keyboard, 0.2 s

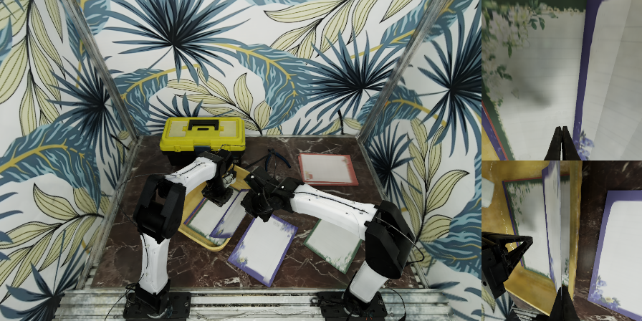R 31 756 381, -40 89 22, 76 46 -46, 0. L -70 832 445, 10 99 -8, 86 -12 -49, 0. Camera 883, 1 78 62, 100 -1 0

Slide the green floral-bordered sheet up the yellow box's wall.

R> d23 r35 s20 i4 j8 x1 L> a27 f11 w16 i1 j3
